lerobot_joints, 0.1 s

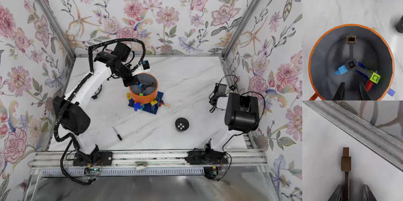R joints -14 100 38 10 27 29, 345 -461 16, 43 -56 -71, -79 -61 0, 29. L joints -27 102 103 -67 21 43, 340 64 234, 17 -49 -85, -96 -28 -3, 19. Camera -159 4 903, 50 -1 -87, -1 -100 0
{"right_j1.pos": -13.6, "right_j2.pos": 99.5, "right_j3.pos": 38.0, "right_j4.pos": 9.7, "right_j5.pos": 26.5, "right_j6.pos": 29.5, "right_grip.pos": 31, "left_j1.pos": -27.2, "left_j2.pos": 102.0, "left_j3.pos": 102.9, "left_j4.pos": -67.3, "left_j5.pos": 21.2, "left_j6.pos": 43.4, "left_grip.pos": 20}

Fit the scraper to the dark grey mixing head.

{"right_j1.pos": -14.0, "right_j2.pos": 100.9, "right_j3.pos": 39.2, "right_j4.pos": 10.3, "right_j5.pos": 25.2, "right_j6.pos": 28.7, "right_grip.pos": 32, "left_j1.pos": -27.2, "left_j2.pos": 102.0, "left_j3.pos": 102.9, "left_j4.pos": -67.3, "left_j5.pos": 21.2, "left_j6.pos": 43.4, "left_grip.pos": 19}
